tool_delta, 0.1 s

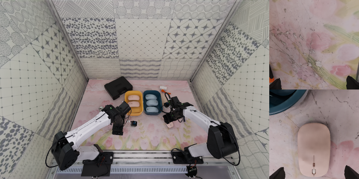R 287 820 363, -6 99 14, 93 0 38, 84. L -88 747 279, 9 99 10, -9 11 -99, 92. Camera 883, 1 78 63, 100 -1 0

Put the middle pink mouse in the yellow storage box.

R499500502500500500501 L500500500500500500501
